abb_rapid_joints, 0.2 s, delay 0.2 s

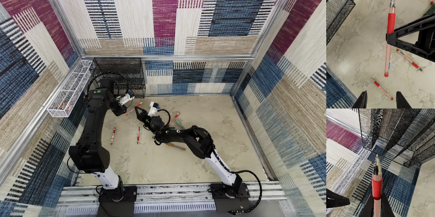R joints 53 140 97 58 11 64, 434 215 217, 73 65 23, 42 -15 -90, 9. L joints 2 97 106 -74 10 51, 390 286 265, 42 -15 -90, -73 -64 -23, 37. Camera -119 58 888, 63 -1 -78, -3 -100 -1
T_ROB_R: MoveAbsJ [53.3,140.5,96.6,57.9,10.6,63.8], vmax, fine, tool0;
T_ROB_R: g_MoveTo 9.2;
T_ROB_L: MoveAbsJ [1.9,96.7,106.3,-73.7,9.8,50.8], vmax, fine, tool0;
T_ROB_L: g_MoveTo 37.5;

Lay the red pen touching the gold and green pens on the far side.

T_ROB_R: g_MoveTo 0.0;
T_ROB_L: MoveAbsJ [1.2,97.1,104.9,-73.1,11.5,51.8], vmax, fine, tool0;
T_ROB_L: g_MoveTo 38.4;
